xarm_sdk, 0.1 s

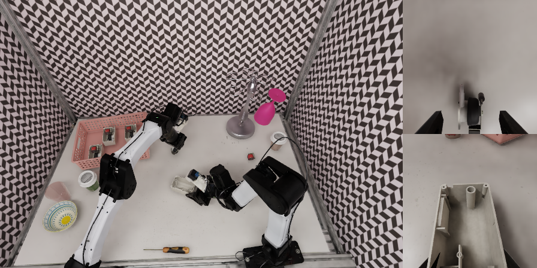R 280 -53 23, 42 74 -53, 87 -50 -1, 56. L 502 -10 67, 33 -20 -92, -62 -78 -6, 55. Camera -147 -36 874, 64 -9 -76, -14 -99 0
right.set_servo_cartesian([279.8, -53.1, 23.5, -178.4, -57.9, 58.6])
right.set_gripper_position(510)
left.set_servo_cartesian([502.0, -9.8, 67.1, -176.5, -22.5, -39.7])
left.set_gripper_position(501)

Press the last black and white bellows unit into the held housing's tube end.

right.set_servo_cartesian([284.1, -49.7, 35.7, -180.2, -60.8, 60.7])
right.set_gripper_position(139)
left.set_servo_cartesian([501.0, -9.7, 70.1, -176.3, -22.6, -39.6])
left.set_gripper_position(493)
